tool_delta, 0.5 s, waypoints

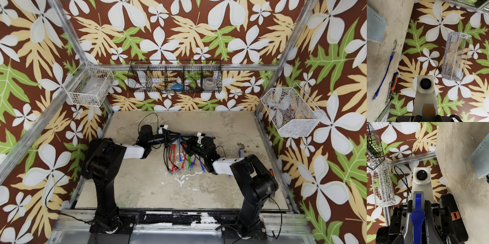R -21 718 485, -76 17 63, 1 97 -26, 42. L -42 720 519, 95 9 29, 1 -96 27, 11. Camera 886, -1 76 65, 100 2 0

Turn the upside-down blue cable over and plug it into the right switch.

R501494504501501501501 L500500500500500500489
